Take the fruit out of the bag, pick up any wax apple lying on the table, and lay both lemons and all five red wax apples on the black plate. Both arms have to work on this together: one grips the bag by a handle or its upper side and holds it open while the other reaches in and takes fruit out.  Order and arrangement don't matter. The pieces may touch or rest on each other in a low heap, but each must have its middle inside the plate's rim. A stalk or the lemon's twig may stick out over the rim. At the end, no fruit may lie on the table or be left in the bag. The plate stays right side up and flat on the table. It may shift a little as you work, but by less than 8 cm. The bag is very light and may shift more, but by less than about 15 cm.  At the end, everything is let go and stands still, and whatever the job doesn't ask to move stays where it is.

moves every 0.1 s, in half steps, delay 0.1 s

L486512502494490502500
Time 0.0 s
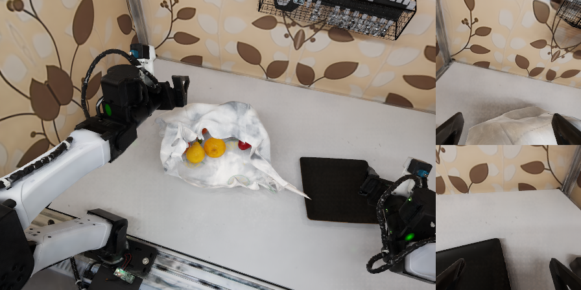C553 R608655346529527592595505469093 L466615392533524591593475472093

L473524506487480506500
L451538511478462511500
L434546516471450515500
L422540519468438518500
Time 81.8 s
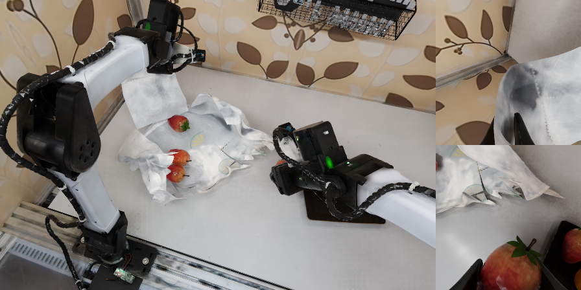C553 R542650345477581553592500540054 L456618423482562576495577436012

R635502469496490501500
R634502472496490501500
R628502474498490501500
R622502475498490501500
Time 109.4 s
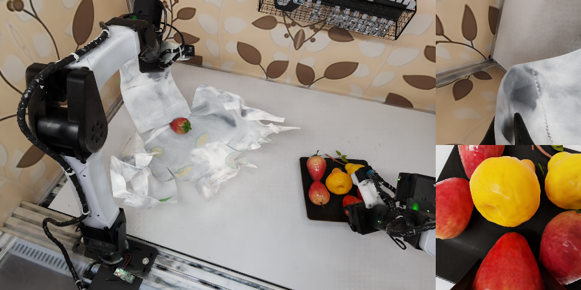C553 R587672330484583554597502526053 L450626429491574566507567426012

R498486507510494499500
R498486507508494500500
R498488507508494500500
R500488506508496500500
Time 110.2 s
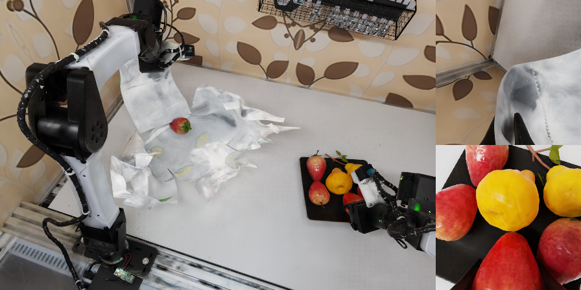C553 R586670332483580557596500529053 L450626429491574566507567426012

hold
hold
hold
R498500492494500502514 L504496493498500501500
R496500487492500502512 L508492485496500501500
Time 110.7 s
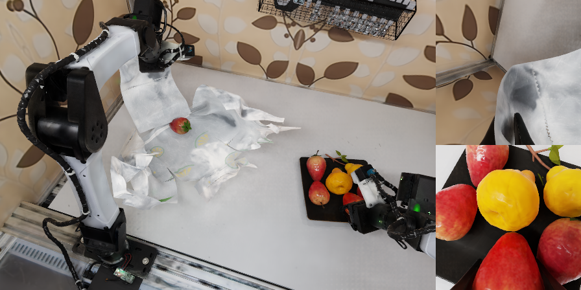C553 R586670332483580557596500529055 L450626429491574566507567426012

R494490475487500504507 L511484480
R492480467483500505500 L513476475
R496442472487502504500 L517470472
R502410479491504505500 L517466474
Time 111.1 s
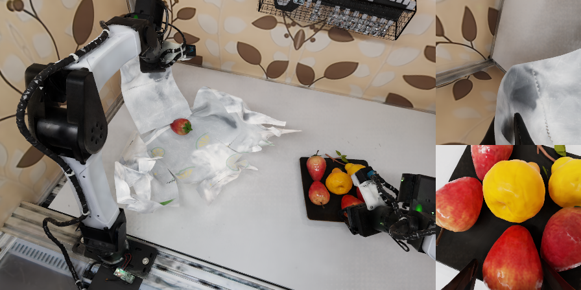C553 R586669329482582554596502529065 L451625427491575566507566426012

R484388503505504503500 L516462478
R464384519514502504500 L514460485502498499500
R413414531521496508500 L509468489
R381438541526494509500 L503476491
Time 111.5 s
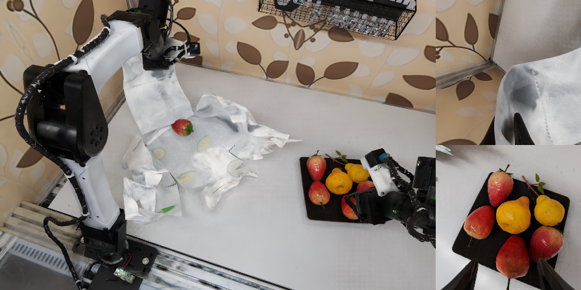C553 R582651331481577561595499531065 L454622425492575566506566425012

R358456541529490512500 L500482494
R357462546529492514500 L500484494
R360468549530492516500 L500484494
R361468557530492516500 L501484496
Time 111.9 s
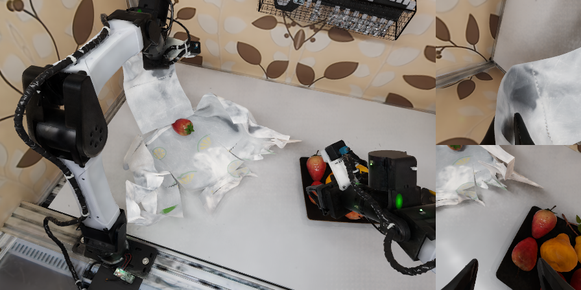C553 R556645335466567566589499546065 L454621425492575566507566425012

R367478565526492517500 L503484495
R371480571524494516500 L501488498
R377478583524494516500 L499494498
R375468592526494517500
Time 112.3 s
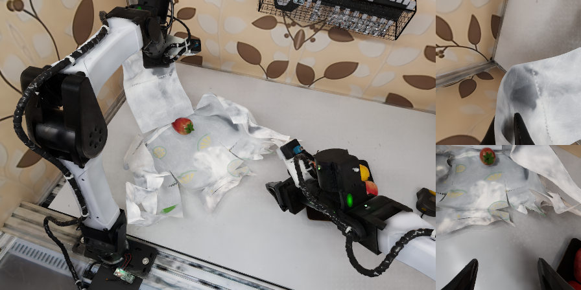C553 R533648340455562564582500557065 L455619424492575566507567426012

R384468594525494520500
R393476587522494516500
R404482577519496515500
R412484569516496512500
